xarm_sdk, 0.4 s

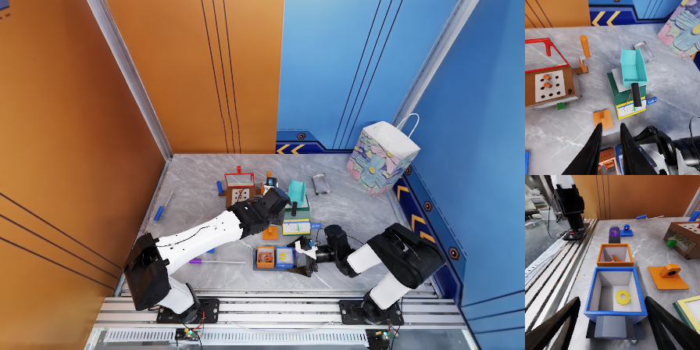R 168 -49 54, 0 94 -34, 100 -1 -1, 85. L 290 19 201, 64 -26 -72, -24 -96 12, 23. Camera -124 54 879, 64 1 -76, 1 -100 0
right.set_servo_cartesian([168.4, -48.5, 53.8, -178.6, -70.4, 88.3])
right.set_gripper_position(786)
left.set_servo_cartesian([290.0, 19.1, 201.0, 170.2, -42.7, -7.6])
left.set_gripper_position(217)

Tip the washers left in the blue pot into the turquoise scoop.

right.set_servo_cartesian([172.1, -48.1, 50.8, -179.7, -69.8, 87.9])
right.set_gripper_position(755)
left.set_servo_cartesian([290.0, 19.1, 201.1, 170.3, -42.6, -7.7])
left.set_gripper_position(218)
